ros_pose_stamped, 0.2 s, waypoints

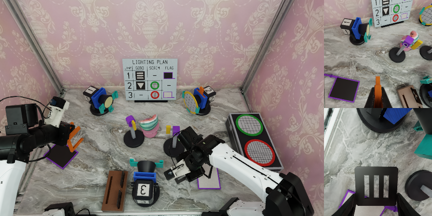R 173 -141 100, 3 24 -97, 88 45 14, 59. L 262 278 294, 69 -25 -67, -32 -95 3, 8. Camera -127 -39 879, 63 -1 -77, -1 -100 1
right_pose: {position: {x: 0.1729, y: -0.1409, z: 0.0999}, orientation: {x: -0.512, y: -0.850, z: -0.110, w: 0.050}}
right_gripper: {position: 0.0589}
left_pose: {position: {x: 0.2622, y: 0.2776, z: 0.2943}, orientation: {x: 0.904, y: -0.141, z: 0.396, w: 0.079}}
left_gripper: {position: 0.0077}

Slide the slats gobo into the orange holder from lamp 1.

right_pose: {position: {x: 0.1834, y: -0.1401, z: 0.1290}, orientation: {x: -0.463, y: -0.876, z: -0.129, w: -0.032}}
right_gripper: {position: 0.0173}
left_pose: {position: {x: 0.2634, y: 0.2465, z: 0.3137}, orientation: {x: 0.851, y: -0.177, z: 0.472, w: 0.150}}
left_gripper: {position: 0.0000}
